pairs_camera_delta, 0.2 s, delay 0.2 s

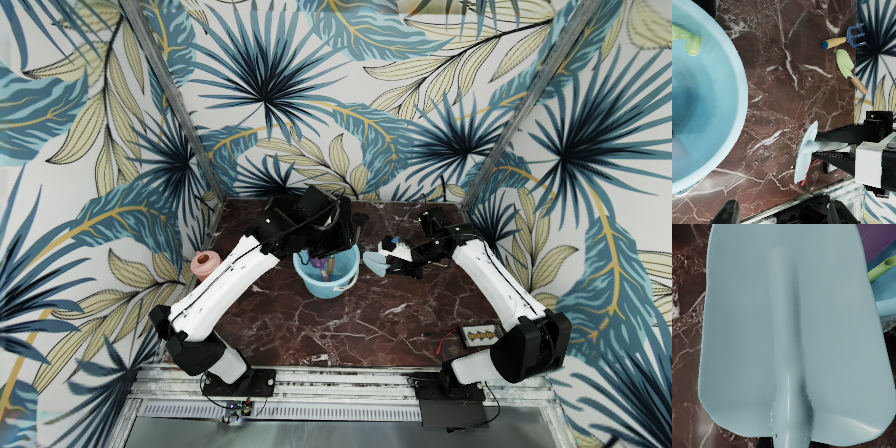R 156 131 750, -68 43 59, 8 -76 64, 18. L 20 51 655, 53 18 83, 83 -34 -45, 48. Camera 886, 3 -62 -78

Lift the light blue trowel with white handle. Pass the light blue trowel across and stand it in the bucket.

R: position x=-4 y=-15 z=-12 rotation rx=+0.5 ry=-2.7 rz=+2.5 grip=-18 | L: position x=+8 y=+7 z=-5 rotation rx=-1.4 ry=+1.5 rz=-1.1 grip=-1
